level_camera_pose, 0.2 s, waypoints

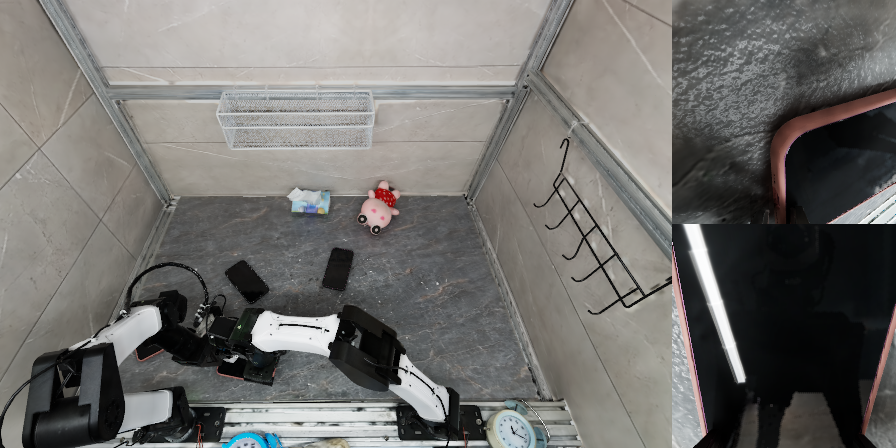R -170 864 240, 0 100 0, 17 0 99, 58. L -312 867 253, 46 88 -12, 86 -47 -18, 13. Camera 888, 0 77 64, 100 0 0
R457716310500600500517500599058 L422717313546588488586453482013

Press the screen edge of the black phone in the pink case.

R458714310501600500518500598072 L423716314548587488585450481014
